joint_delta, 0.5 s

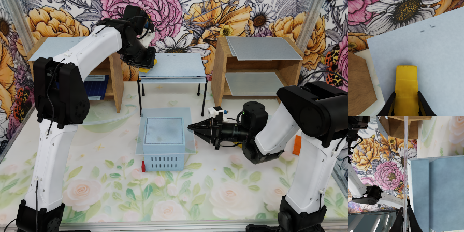R joints 15 103 26 72 -61 90, 290 -70 141, 21 98 -5, -9 -3 -100, 3. L joints -23 129 132 -51 1 -1, 538 76 224, 60 -27 -76, -38 -92 2, 30. Camera -246 11 664, 75 -3 -66, -3 -100 2

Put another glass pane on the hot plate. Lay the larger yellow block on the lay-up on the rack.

R505569502620499498497 L504493467568501516485
